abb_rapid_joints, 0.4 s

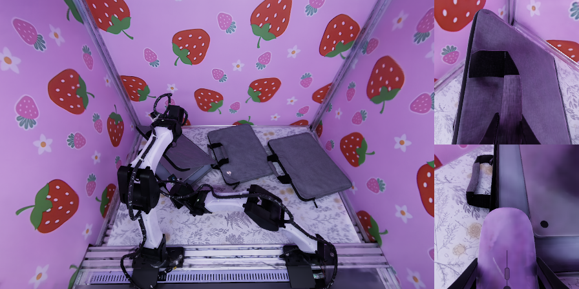R joints 70 138 101 -4 21 18, 269 259 51, 57 54 -62, 68 -74 -1, 58. L joints -10 109 104 -55 -35 -44, 470 320 228, 49 49 -72, 69 -72 -2, 19. Camera -123 63 879, 64 0 -77, -1 -100 -1
T_ROB_R: MoveAbsJ [70.3,138.0,101.0,-4.1,21.1,18.2], vmax, fine, tool0;
T_ROB_R: g_MoveTo 58.1;
T_ROB_L: MoveAbsJ [-10.3,109.0,103.6,-55.1,-34.9,-43.7], vmax, fine, tool0;
T_ROB_L: g_MoveTo 19.4;

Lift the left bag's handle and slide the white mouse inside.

T_ROB_R: MoveAbsJ [67.7,145.2,114.2,-12.4,17.8,15.7], vmax, fine, tool0;
T_ROB_R: g_MoveTo 51.9;
T_ROB_L: g_MoveTo 13.3;
